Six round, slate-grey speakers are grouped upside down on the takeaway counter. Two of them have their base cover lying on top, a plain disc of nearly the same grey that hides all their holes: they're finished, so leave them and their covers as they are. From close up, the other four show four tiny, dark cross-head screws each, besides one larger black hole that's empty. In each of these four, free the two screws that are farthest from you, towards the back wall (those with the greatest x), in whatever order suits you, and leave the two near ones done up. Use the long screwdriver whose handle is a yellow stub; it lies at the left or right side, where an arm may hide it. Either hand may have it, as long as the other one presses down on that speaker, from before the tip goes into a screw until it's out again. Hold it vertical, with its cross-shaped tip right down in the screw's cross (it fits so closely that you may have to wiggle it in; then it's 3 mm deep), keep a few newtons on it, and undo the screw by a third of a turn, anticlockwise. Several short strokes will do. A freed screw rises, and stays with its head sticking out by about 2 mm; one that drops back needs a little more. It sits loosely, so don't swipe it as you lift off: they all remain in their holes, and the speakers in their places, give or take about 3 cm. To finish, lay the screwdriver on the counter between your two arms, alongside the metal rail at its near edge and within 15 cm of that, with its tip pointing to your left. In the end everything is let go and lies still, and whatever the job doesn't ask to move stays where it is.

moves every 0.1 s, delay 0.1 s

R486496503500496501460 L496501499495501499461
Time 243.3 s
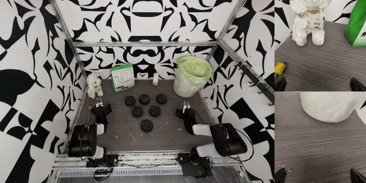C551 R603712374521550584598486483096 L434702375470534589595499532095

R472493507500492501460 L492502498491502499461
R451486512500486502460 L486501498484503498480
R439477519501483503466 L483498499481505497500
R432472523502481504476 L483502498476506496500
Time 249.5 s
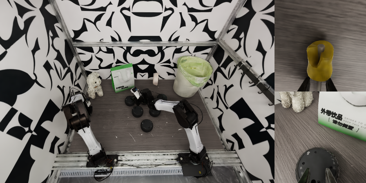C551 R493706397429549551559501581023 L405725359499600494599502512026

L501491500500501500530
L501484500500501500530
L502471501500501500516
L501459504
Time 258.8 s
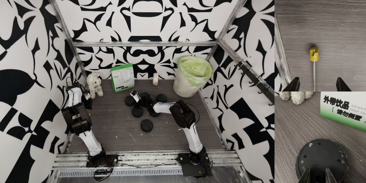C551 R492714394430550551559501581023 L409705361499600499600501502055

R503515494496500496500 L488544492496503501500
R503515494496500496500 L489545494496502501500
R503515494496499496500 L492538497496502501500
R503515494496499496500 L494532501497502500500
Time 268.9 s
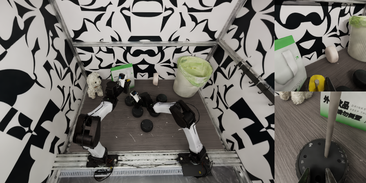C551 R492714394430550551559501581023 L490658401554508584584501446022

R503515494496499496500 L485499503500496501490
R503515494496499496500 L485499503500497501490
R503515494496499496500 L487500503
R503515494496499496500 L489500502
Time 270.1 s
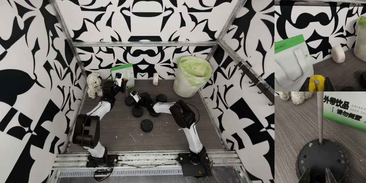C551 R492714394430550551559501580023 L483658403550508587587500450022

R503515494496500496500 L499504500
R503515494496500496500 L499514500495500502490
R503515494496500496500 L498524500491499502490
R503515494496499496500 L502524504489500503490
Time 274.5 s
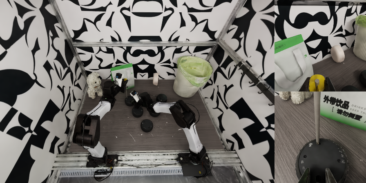C551 R492714394430550551559502580023 L483659403550508586586502450022

R503515494496500497500 L499504500
R503515494496499497500 L500504500
R503515494497499497500 L500504500
R503515494497499497500 L500504500
R503514494497499497500 L500504500
R503514494497499497500 L500503500
R503515494496500497500 L501503500
R503515494496500497500 L500503500
R503514494497499497500 L501503500
R503515494497499497500 L500503500
R503515494497499497500 L501503500
R503514494496499497500 L500503500
R503515494496499497500 L500503500
R503515494496499497500 L500501497502500500490
R503515494497499497500 L500500494504500500490
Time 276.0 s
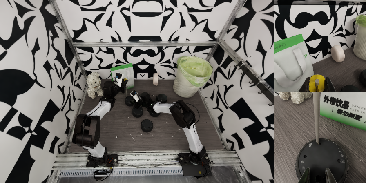C551 R492714394430550551559502580023 L483659402550508586586502450022

R503515494497499497500 L501500490506500501490
R503515494496499497500 L501500490506499501490
R503514494496499497500 L502500491505499501490
R503515494496499497500 L502500493505499501490
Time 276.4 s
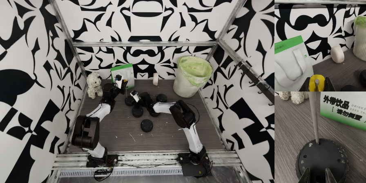C551 R492714394430550551559502580023 L484659399550504587586505450022

R503514494496499497500 L503500493505499501490
R503514494497499497500 L503500493505500501490
R503515494497499497500 L503500496503500501490
R503515494496499497500 L502500500
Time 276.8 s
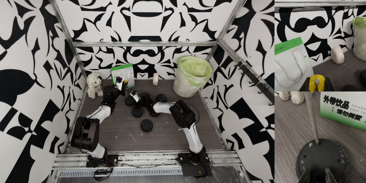C551 R492714394430550551559502580023 L484659397550501587586508450022

R503514494496499497500 L502500501
R503515494496500497500 L502500502
R503515494496499497500 L502500502
R503515494497499497500 L502500503
R503514494497499497500 L502500503
R503515494497499497500 L502500503
R503515494496499497500 L503500503
R503515494496499497500 L502500504
R503515494496499497500 L502500504
R503514494497499497500 L502500503
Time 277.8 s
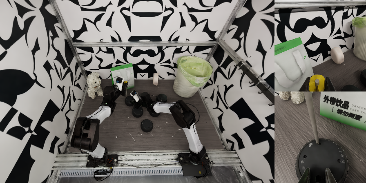C551 R492714394430550551559502580023 L484659397550501587586508450022

R503514494497499497500 L501500503
R503515494496500497500 L501500502
R503515494496499497500
R503515494497499497500
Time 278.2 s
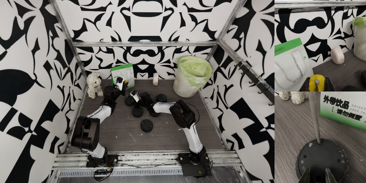C551 R492714394430550551559502580023 L485659397550500587586509450022

R503514494497499497500
R503515494497499497500
R503515494496499497500 L498499503499499499490
R503514494496499497500 L495497505
R503515494496499497500 L495497507497499499490
R503515494497499497500 L495497508495499499490
R503515494497499497500 L496497509495500498490
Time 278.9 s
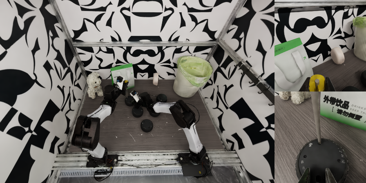C551 R492714394430550551559502580023 L485659399550502587586508450022

R503515494496499497500 L495498509495500498490
R503515494496499497500 L495498508495500498490
R503515494496499497500 L494498508495500498490
R503515494496499497500 L495498507495500498490
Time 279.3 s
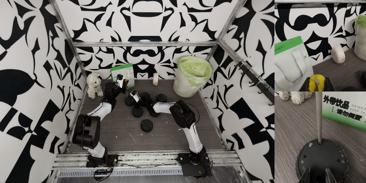C551 R492714394430550551559502580023 L485659402549506587587505450022

R503515494497499497500 L494498507496500498490
R503515494497499497500 L495501504496500498490
R503514494496499497500 L495503502496500499490
R503514494496499497500 L495503500497500499490
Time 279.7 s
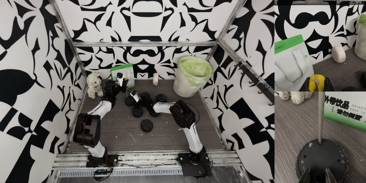C551 R492714394430550551559502580023 L484659404549509587587503451022

R503515494496499497500 L495503500
R503515494496499497500 L495503500
R503515494497499497500 L495503500
R503515494497499497500 L495503500
R503515494496499497500 L495503500
R503515495496500497500 L496502499
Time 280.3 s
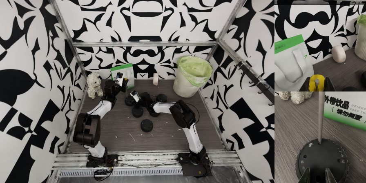C551 R492714394430550551559502580023 L484659404549509587587502451022

R503515494496499497500 L497502499
R503515494497499497500 L499502499
R503515494497499497500 L499502499
R503515494497499497500 L500502499
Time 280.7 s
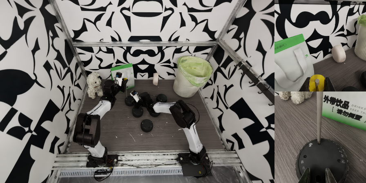C551 R492714394430550551559502580023 L483659404549509587587501451022

R503515494496499497500 L500502499
R503514494496499497500 L500502499
R503515494496499497500 L500502499
R503515494496499497500 L500502499
R503515494497499497500 L500500501
R503515494497499497500 L499497504
R503515494496499497500 L499498507498500499490
R503515494496499497500 L499498509497500499490
R503515494496499497500 L499498511497500499490
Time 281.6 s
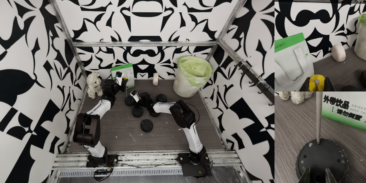C551 R492714394430550551559502580023 L483659405549512586587499451022

R503515494497499497500 L501498511497501499490
R503514494497499497500 L504498510497501499490
R503515494496499497500 L505498508
R503515494496499497500 L505498505
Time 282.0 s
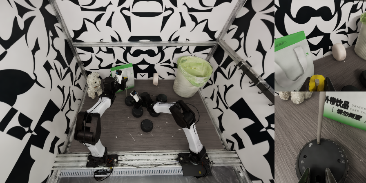C551 R492714394430550551559502580023 L483659408549516586587496451022

R503515494496499497500 L504497503
R503515494496499497500 L504497503
R503515494497499497500 L504497502
R503514494497499497500 L504497502
R503515494496499497500 L504497502
R503515494496499497500 L504497502
R503515494496499497500 L503497502
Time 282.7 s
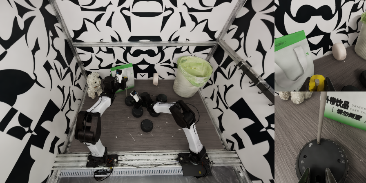C551 R492714394430550551559502580023 L483659409549517586587496451022

R503514494497499497500 L502497501
R503515494497499497500 L502497500
R503515494496499497500 L502497500
R503515494496499497500 L501497500
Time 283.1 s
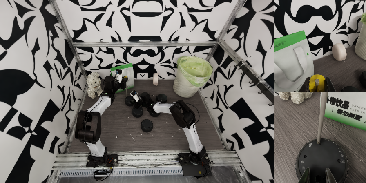C551 R492714394430550551559502580023 L483659409549516586587495451022

R503515494496499497500 L501497500
R503515494497499497500 L501497500
R503515494496499497500 L501497499
R503515494496499497500 L501497499
R503515494496499497500 L501497499
R503515494497499497500 L501497499
R503514494497499497500 L501498499
R503515494496499497500 L501498499
R503515494496499497500 L501498499
R503515494496499497500 L500498499
R503515494497499497500 L500498500
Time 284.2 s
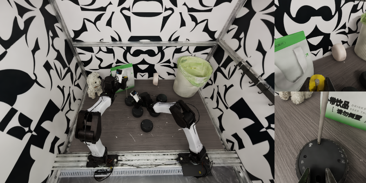C551 R492714394430550551559502580023 L483659409549516585587495451022

R503514494497499497500 L499498500
R503515494496499497500 L499498500
R503514494496499497500 L499498500
R503515494496499497500 L500498500
R503515494497499497500
R503515494497499497500 L500498500
R503515494496499497500
R503515494496499497500 L499498500
R503514494497499497500
R503515494497499497500
R503515494496499497500
R503515494496500497500
R503515494496499497500 L500500500
R503515494497499497500 L500502499
R503515494497499496500 L500502497503500501490
R503515494497499497500 L500501494504500501490
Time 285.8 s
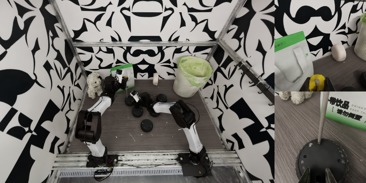C551 R492714394430550551559502580023 L484659409550515585587496450022

R503515494496499497500 L500501492504499501490
R503515494496499497500 L500501491504499502490
R503515494496500497500 L501502490504499502490
R503515494497499497500 L501502490504499502490
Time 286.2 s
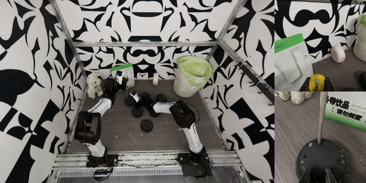C551 R492714394430550551559502580023 L484659406551510586586499449022

R503515494497499497500 L500502491503499502490
R503515494497499497500 L500502493502499502490
R503514494496499497500 L499502495
R503515494496499497500 L498503497
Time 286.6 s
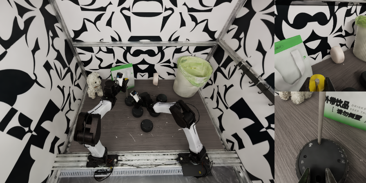C551 R492714394430550551559502580023 L485659404551507586586502449022

R503515494496500497500 L498503498
R503515494497499497500 L498503498
R503514494497499497500 L498503498
R503515494497499497500 L498503499
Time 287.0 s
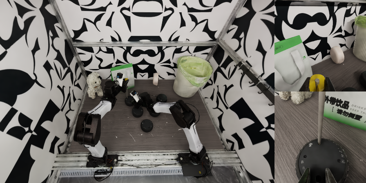C551 R492714394430550551559502580023 L485659404551507586586502449022

R503515494496499497500 L498503499
R503515494496499497500 L497502499
R503515494496499497500 L497502499
R503514494497499497500 L497502500
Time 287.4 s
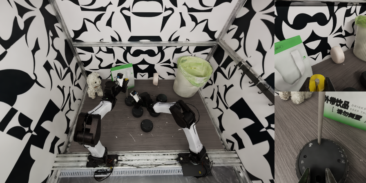C551 R492714394430550551559502580023 L485659404550507586586503449022

R503515494497499497500 L498502500
R503515494496499497500 L499502500
R503515494496499497500 L499502500
R503515494496499497500 L499502500
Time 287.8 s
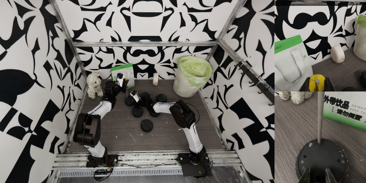C551 R492714394430550551559502580023 L485659403550507586586503450022

R503514494497499497500 L500502500
R503514494497499497500 L501502500
R503515494496499497500
R503515494496499497500
R503514495497499497500
R503515494497499497500
R503515494496499497500 L497494502503499498490
R503515494496499497500 L495486504506498496490
R503514494497499497500 L493492504505490496490
R503514494497499497500 L491498505503482495490
R503515494496499497500 L490498504503475496490
